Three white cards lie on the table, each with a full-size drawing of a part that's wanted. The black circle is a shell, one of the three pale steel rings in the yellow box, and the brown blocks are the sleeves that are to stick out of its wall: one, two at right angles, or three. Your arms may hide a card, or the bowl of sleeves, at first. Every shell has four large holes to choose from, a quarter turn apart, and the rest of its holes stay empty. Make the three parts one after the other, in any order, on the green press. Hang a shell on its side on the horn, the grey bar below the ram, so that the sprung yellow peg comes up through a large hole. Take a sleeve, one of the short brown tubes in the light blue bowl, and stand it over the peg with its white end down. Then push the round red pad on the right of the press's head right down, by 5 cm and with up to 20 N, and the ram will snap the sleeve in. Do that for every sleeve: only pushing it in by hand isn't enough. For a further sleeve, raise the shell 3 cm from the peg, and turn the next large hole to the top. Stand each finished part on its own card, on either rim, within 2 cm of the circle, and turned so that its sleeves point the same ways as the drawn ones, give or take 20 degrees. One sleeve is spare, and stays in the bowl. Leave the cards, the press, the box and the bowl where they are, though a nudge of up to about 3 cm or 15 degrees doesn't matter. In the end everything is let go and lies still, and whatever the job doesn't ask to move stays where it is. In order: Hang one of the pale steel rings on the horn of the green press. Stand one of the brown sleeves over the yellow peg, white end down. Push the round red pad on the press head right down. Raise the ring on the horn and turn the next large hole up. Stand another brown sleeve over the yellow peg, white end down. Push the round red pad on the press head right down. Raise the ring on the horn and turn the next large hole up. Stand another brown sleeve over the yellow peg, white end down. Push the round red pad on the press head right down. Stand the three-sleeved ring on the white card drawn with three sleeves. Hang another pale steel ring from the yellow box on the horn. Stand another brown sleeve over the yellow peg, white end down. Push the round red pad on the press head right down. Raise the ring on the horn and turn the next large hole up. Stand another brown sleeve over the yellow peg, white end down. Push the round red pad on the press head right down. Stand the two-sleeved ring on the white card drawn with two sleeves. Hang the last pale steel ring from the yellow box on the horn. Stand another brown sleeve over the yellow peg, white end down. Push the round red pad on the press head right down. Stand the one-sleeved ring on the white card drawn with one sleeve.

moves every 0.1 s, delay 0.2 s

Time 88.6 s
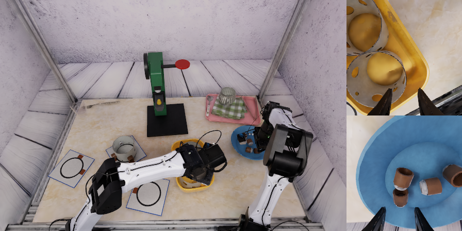C549 R597709373502600500502500600039 L525696329523593528591490459035

L500498499
L500498500
hold
hold
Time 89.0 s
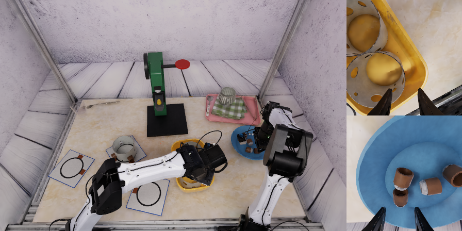C549 R597709373502600500502500600039 L526696329523593528590490458035

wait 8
R500513501 L502507505
R500526502 L505516511501500499500
R500531501 L507523512
R501532501 L506531511
R501524501 L505534507
R501517501 L504534504498500503500
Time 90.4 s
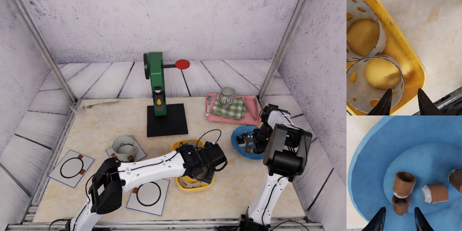C549 R597713373502600500502500600039 L527696331526592530590488458035

R500512501 L502527502498500503500
R500510500 L501520502
R499509499 L501515501
R499509498 L500515501
